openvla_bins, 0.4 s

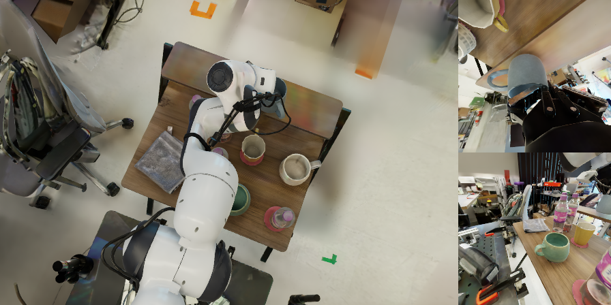R 115 -230 1138, 40 -15 90, -56 -82 12, 7. Camera 1264, 0 -24 -97

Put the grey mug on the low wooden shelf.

128 130 134 128 128 128 1
